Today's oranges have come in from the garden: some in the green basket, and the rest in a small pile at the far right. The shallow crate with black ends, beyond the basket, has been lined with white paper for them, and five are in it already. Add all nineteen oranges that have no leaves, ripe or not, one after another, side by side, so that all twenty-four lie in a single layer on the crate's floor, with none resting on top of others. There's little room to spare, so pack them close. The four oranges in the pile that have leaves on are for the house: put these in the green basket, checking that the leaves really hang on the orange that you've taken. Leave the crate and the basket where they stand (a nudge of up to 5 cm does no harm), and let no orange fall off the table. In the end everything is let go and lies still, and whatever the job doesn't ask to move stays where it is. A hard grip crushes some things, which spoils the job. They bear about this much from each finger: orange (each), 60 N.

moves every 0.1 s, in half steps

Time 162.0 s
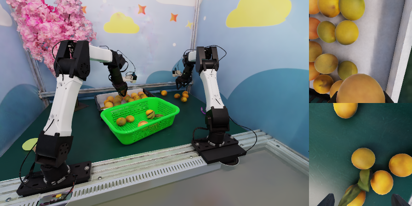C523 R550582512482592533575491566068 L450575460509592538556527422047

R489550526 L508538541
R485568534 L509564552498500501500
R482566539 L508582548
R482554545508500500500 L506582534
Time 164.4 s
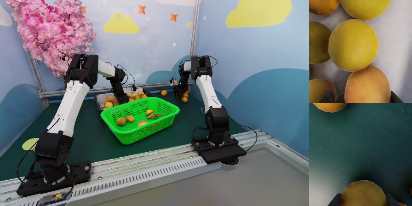C523 R546601516484595527576494565048 L447598472510592538555527421065

R432410459513504500505 L497466470495498504500
R424406462515504502500 L498438459494498502500
R446410486520506503500 L500434463
R462412497520508503500 L503412460
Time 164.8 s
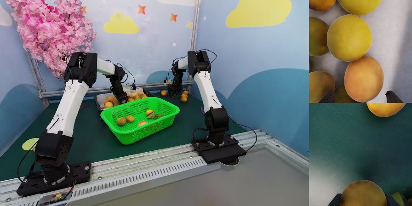C523 R534597507486596525576495565048 L447594469509593536555526420065

R468412497520510503500 L508404454498500501500
R469412492518510503500 L508406450
R459404481517510501500 L512406442494500500505
R442396471517508501500 L515408435492500500505
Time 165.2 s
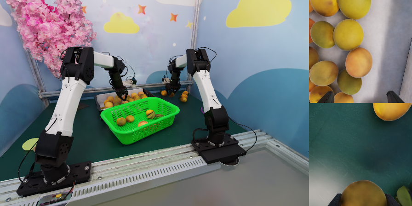C523 R529593504489596526579493561048 L449582464509593535553525419068

R435392463515510502500 L521416423490500501500
R438394460513512500500 L527424413490500501500
R444396458511514501500 L533438405490502501500
R447398459511516501500 L533454399488500501500
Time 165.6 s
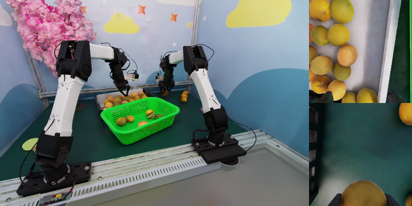C523 R517587496492597525581492559048 L454571455511594533551523417069

R445394462513516502500 L532478395485500500500
R443390462516516504500 L533494397485500500500
R440392459516516504500 L533504399486500502500
R440398457516516504500 L537504404488498501500
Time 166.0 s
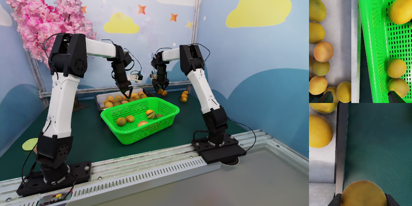C523 R507581488496597525583490554048 L461571441511596526548518414069

R442410458514516504500 L538506408490498501500
R446420457514516504500 L538508410489498499500
R452434464514514504500 L535510413491498498500
R458448469512514505500 L536512417493498498500
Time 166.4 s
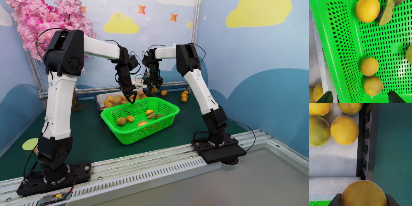C523 R497577480499597525586488550048 L469574427511597520545513412069

R464458475512512505500 L539514418493498498500
R466466483512510507500 L541514417495498497500
R472472489512508505500 L539512420495496497500
R477476494512506505500 L533510426495496497500
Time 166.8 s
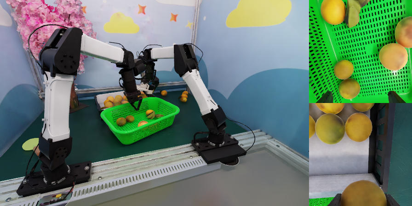C523 R491577475500597526587487547048 L476577415512598516543510410069

R483480499512506505500 L521504444498494499500
R488482501510504505500 L515502452498494499500
R491484505510504505500 L508500456498492499500
R492480507510502505500 L506500457498494499500
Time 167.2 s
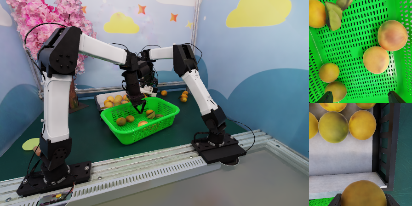C523 R490578473501597526588487545048 L481578409512598515543508410069

R490480509510502505500 L503498462
R490478509510500505500 L501498466
R490480509510500505500 L498498471
R490480509510500505500 L497498470
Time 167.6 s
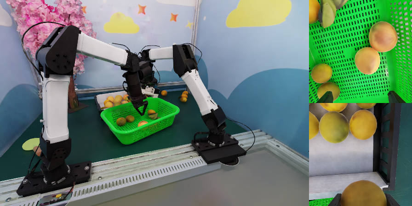C523 R490578473502596526589487544048 L483578406513598515543508410069

R492480509510500505500 L497498470
R490482509510498505500 L497498470
R492482509509498504500 L495498474
R493480510509498504500 L490496480
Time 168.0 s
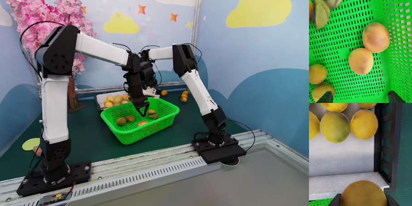C523 R489578473502596526589487544048 L485579403513598514543507410069

R493480510510498505500 L487496485
R493480510510500505500 L487496485
R495480510509500504500 L487498485
R496478507507500504500 L487498485
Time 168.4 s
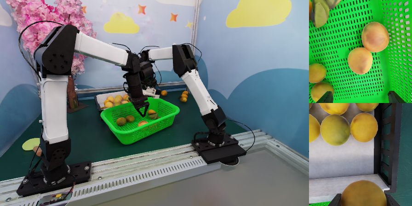C523 R489579474501596528589486544048 L484578402513598514544507410069

R497480505506500505500 L488496489
R499480502505500503500 L494498493
R500482500 L495502497
R502482499 L497504497
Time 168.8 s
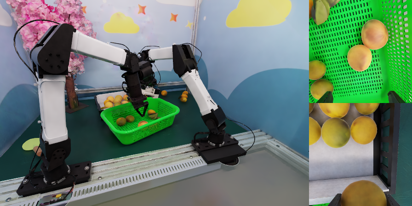C523 R488578474501595530589486543048 L483578402513598515545508411069

R501486498 L497504497
R502492499
hold
R501506498
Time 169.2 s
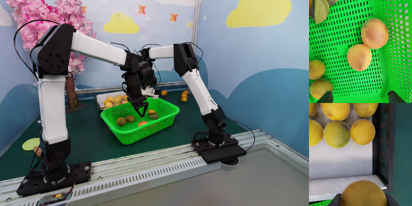C523 R488576474500595531589486543048 L483578401513598515545507411069

R499506498
R499506498
R500504500
R500504500
R500504500
R500504500
R500504500
R500504500
R499526519 L502526514487498498500
R499548538 L505550526474494497500
R497574547 L510574528465492495500
R494592552 L515582525463490494500
R498590542 L519580509475496493500
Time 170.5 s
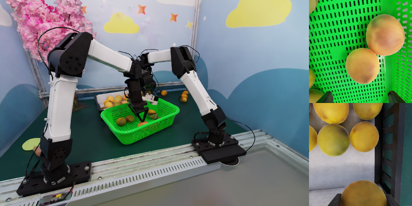C523 R487584478501595531589485543048 L482589404511599500550495414069

R499584532 L528572504487500491500
R499582519 L529562506495500491500
R497580518 L523562506496500493500
R498574515 L518554503496500495500
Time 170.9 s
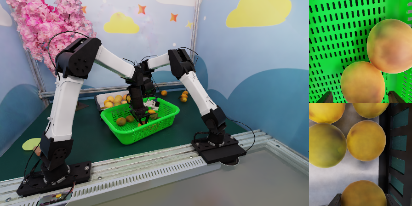C523 R487593480501595531589485543048 L484597405513599497550491414069

R498568515 L518544503496500495500
R504554513 L515532502
R508544514 L513524502
R512536513 L510522499495498497495
